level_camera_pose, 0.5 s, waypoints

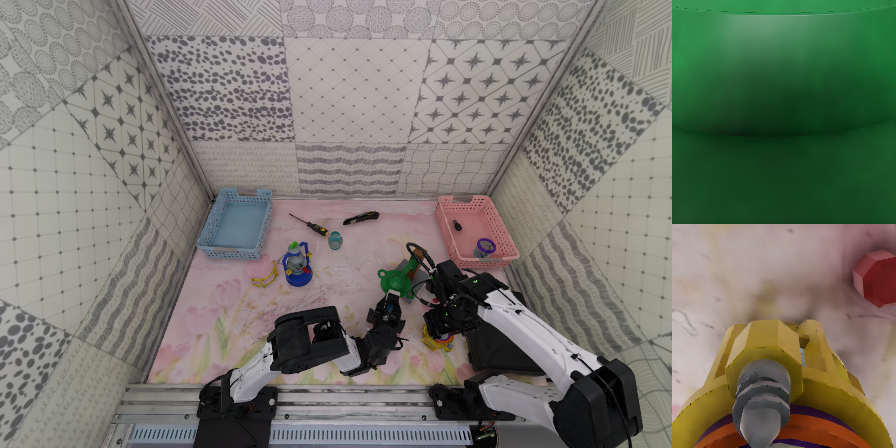R 300 790 272, 0 100 1, 97 0 24, 66. L 174 798 371, 35 8 93, 94 0 -35, 23. Camera 886, 1 77 63, 100 -1 0
R575698318500600501597500524066 L543699343535508593594500465023

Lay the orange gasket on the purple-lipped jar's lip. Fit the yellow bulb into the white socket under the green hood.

R574698318501600500597499524061 L543699344535509593594501465017
